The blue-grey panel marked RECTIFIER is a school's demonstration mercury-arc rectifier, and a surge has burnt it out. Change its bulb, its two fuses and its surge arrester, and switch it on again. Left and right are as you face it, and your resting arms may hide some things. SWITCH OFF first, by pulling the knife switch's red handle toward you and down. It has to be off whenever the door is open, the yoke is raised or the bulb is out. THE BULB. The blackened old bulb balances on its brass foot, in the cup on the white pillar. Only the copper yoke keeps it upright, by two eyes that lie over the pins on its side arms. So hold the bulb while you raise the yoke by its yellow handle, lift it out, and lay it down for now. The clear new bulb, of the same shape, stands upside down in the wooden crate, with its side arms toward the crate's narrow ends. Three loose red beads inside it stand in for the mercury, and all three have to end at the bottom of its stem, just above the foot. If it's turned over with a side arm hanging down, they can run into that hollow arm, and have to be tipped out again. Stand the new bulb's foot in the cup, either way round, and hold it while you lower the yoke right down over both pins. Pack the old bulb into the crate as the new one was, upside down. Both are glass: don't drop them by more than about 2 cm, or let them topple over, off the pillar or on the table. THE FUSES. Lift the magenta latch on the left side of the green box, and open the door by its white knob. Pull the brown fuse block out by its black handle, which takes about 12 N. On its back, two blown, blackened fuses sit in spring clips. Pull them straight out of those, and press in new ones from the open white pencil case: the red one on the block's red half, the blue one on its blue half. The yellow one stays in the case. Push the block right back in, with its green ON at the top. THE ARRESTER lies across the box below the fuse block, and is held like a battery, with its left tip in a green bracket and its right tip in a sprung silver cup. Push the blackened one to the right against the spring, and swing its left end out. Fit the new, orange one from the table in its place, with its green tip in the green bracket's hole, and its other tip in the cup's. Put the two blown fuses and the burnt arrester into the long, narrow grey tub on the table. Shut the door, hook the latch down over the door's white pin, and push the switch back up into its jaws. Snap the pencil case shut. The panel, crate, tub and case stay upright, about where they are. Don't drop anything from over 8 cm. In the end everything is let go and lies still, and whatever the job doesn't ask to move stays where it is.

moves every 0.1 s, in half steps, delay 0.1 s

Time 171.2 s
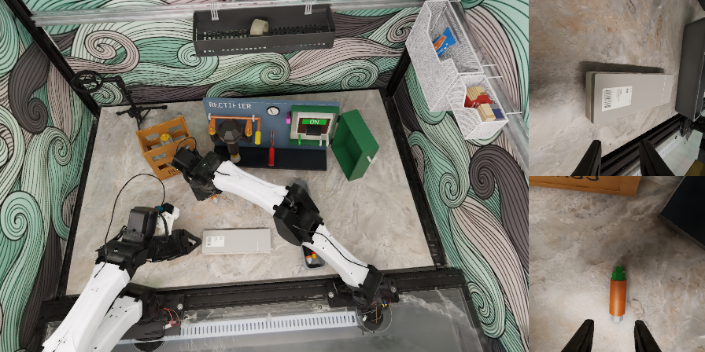C563 R453734357486595526588499548033 L447726312559576527578437508035

R498496504
R496496502
R496496502
R496496502
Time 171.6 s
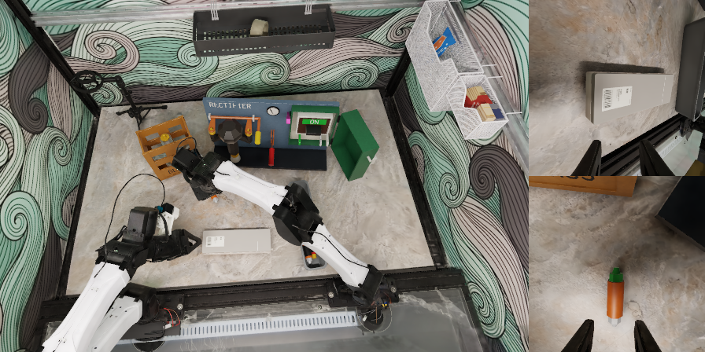C563 R453734358487595527588499548033 L447726312559576527578437508035

R496498500
hold
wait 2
R500520500498502500500
R500540500
